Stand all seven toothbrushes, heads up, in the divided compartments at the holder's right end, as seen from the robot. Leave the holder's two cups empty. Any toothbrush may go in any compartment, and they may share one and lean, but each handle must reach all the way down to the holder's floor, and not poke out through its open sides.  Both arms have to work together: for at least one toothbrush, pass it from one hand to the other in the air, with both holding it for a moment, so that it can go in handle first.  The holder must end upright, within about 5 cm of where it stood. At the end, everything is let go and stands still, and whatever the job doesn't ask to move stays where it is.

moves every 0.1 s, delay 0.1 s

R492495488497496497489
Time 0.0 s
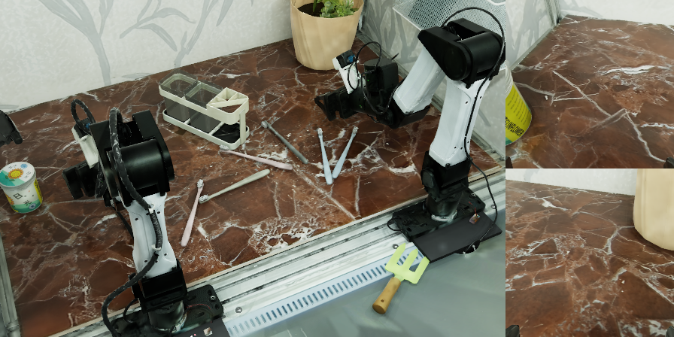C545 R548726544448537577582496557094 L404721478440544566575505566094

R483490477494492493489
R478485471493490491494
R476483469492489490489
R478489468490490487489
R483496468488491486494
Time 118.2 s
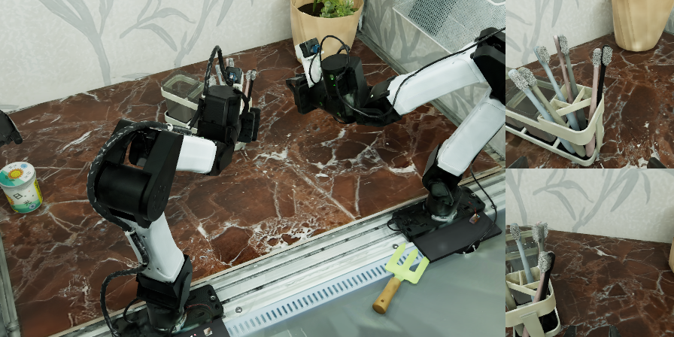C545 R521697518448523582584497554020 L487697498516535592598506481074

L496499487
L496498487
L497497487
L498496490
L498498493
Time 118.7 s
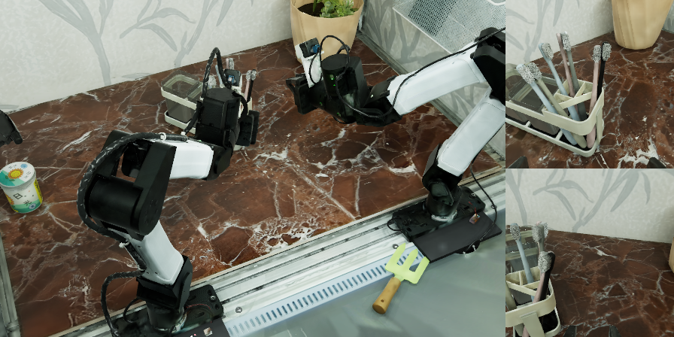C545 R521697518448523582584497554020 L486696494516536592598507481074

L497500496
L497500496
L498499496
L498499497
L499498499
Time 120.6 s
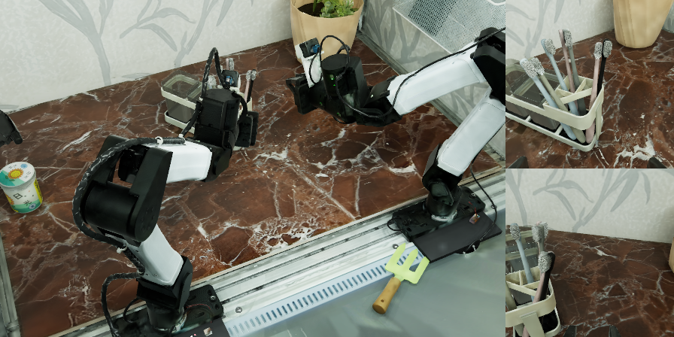C545 R521697518448523582584497554020 L486696492515537592598505482074

done
